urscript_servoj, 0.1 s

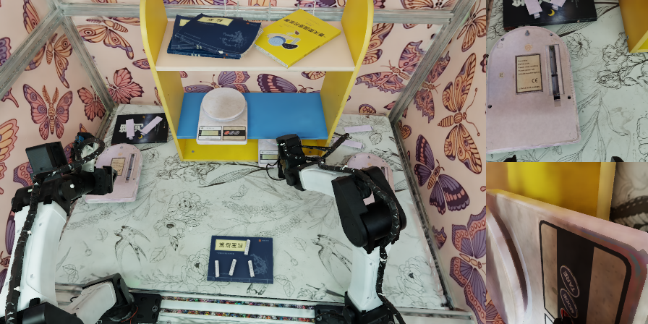R joints 24 116 67 6 17 104, 486 -134 47, 75 3 -66, -66 -3 -75, 0. L joints 21 61 53 -41 14 16, 290 374 200, 69 0 -72, 0 -100 0, 60. Camera -98 -27 848, 57 4 -82, 6 -100 -1
servoj([0.4258, 2.0249, 1.1729, 0.0995, 0.2940, 1.8164]) # right
rq_move(255) # right
servoj([0.3742, 1.0559, 0.9276, -0.7189, 0.2484, 0.2854]) # left
rq_move(91) # left

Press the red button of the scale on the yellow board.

servoj([0.4256, 2.0359, 1.1326, 0.1609, 0.2912, 1.8188]) # right
rq_move(90) # left
